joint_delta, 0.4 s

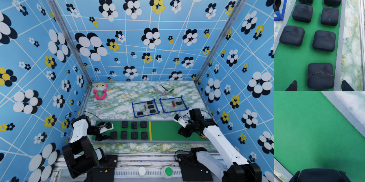R joints 4 55 36 -57 -13 -39, 176 -255 86, 21 25 -95, 69 -72 -4, 52. L joints 28 72 39 -74 43 115, 159 258 104, 11 -70 -71, -99 -16 1, 63. Camera -112 64 893, 63 0 -77, -1 -100 -1

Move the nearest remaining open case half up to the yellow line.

R664613559578521546486 L500500500500500500499
